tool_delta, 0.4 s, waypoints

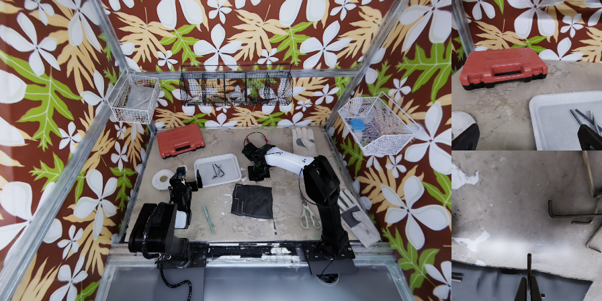R 145 852 461, -1 100 4, 100 1 3, 2. L -196 767 454, -6 18 98, 100 -3 7, 94. Camera 892, -1 79 61, 100 2 0

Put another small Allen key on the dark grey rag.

R448417477504499518498 L500500500
